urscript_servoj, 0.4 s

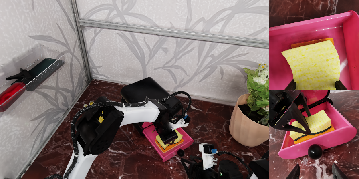R joints 26 109 15 72 -21 14, 299 -91 44, 62 71 -35, 61 -71 -36, 51. L joints -36 123 92 -40 6 16, 380 2 53, 21 -28 -94, -81 -59 0, 48. Camera -110 29 760, 72 20 -66, 27 -96 0
servoj([0.4551, 1.9030, 0.2609, 1.2614, -0.3742, 0.2467]) # right
rq_move(115) # right
servoj([-0.6345, 2.1410, 1.6055, -0.6911, 0.1005, 0.2822]) # left
rq_move(125) # left

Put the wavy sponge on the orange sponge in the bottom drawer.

rq_move(114) # right
rq_move(63) # left
